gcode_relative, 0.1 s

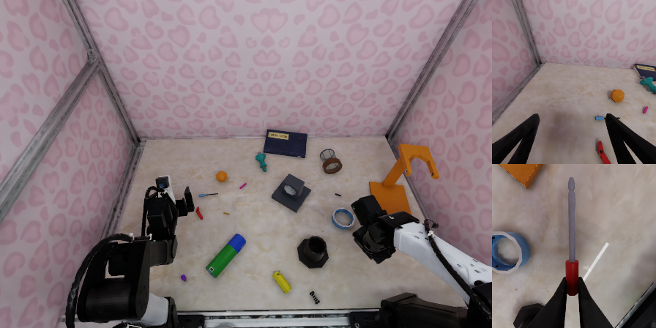R 205 -300 61, 18 -23 -96, -86 -50 -4, 15. L 385 327 121, 95 7 -29, 9 -100 4, 93. Camera -108 85 871, 63 -1 -78, -1 -100 0

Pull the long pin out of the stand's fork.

T1 G91 G1 X-0.3 Y-0.4 Z-1.7 A0.0 B0.0 C0.0 S0.0
